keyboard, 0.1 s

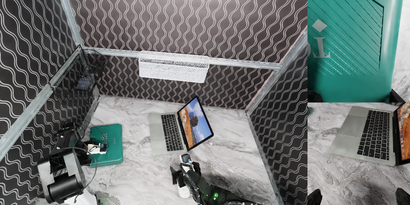R 157 760 278, -28 52 81, 94 -1 33, 93. L -312 820 337, 17 99 1, 17 -2 -99, 74. Camera 876, 3 74 68, 100 -3 0

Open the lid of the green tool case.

L> d6 r2 s1 q2 j1 x41
